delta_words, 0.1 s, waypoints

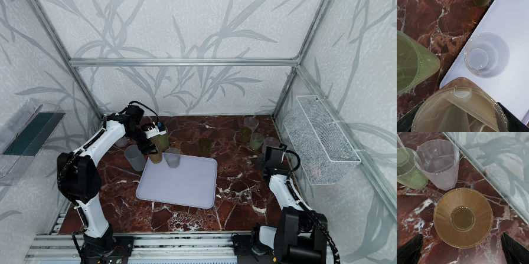R 353 774 434, 40 71 57, 82 0 -57, 95. L -218 730 516, 38 91 17, 42 -1 -91, 83. Camera 883, 0 77 64, 100 0 0

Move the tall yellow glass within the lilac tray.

R right 24 down 31 away 35 tipaway 0 open 1 L down 29 away 2 tipaway 1 close 7
